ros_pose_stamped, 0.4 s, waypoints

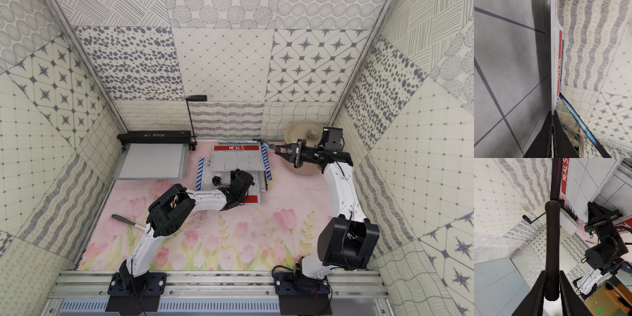R 388 -220 322, 46 83 -30, -64 9 -76, 22. L 454 -68 89, 94 0 -33, 33 1 94, 2. Camera -121 -52 888, 64 -1 -77, 0 -100 1
right_pose: {position: {x: 0.3877, y: -0.2205, z: 0.3216}, orientation: {x: -0.675, y: 0.439, z: 0.042, w: 0.592}}
right_gripper: {position: 0.0219}
left_pose: {position: {x: 0.4541, y: -0.0676, z: 0.0895}, orientation: {x: 0.575, y: 0.579, z: 0.406, w: 0.411}}
left_gripper: {position: 0.0025}

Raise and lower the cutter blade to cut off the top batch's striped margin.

right_pose: {position: {x: 0.3393, y: -0.2203, z: 0.2608}, orientation: {x: -0.725, y: 0.364, z: -0.020, w: 0.584}}
right_gripper: {position: 0.0175}
left_pose: {position: {x: 0.4543, y: -0.0672, z: 0.0904}, orientation: {x: 0.571, y: 0.582, z: 0.404, w: 0.415}}
left_gripper: {position: 0.0004}
